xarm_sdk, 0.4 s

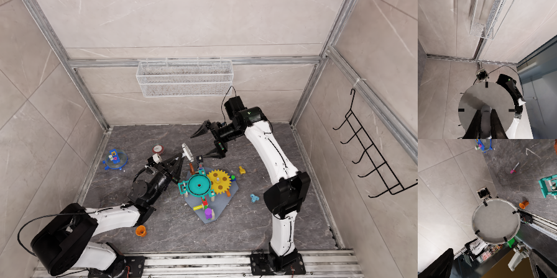R 338 -20 322, -13 88 -46, -38 -47 -80, 88. L 322 58 272, 75 -60 28, -8 33 94, 9. Camera -104 -50 896, 64 0 -77, -2 -100 -1
right.set_servo_cartesian([337.9, -19.6, 322.2, -119.8, 23.0, -4.5])
right.set_gripper_position(808)
left.set_servo_cartesian([322.3, 58.5, 272.4, 73.7, 11.2, 48.3])
left.set_gripper_position(83)

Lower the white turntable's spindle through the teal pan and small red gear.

right.set_servo_cartesian([338.0, -19.7, 322.2, -119.8, 23.0, -4.5])
right.set_gripper_position(820)
left.set_servo_cartesian([320.9, 56.1, 287.2, 71.1, 10.5, 47.0])
left.set_gripper_position(0)
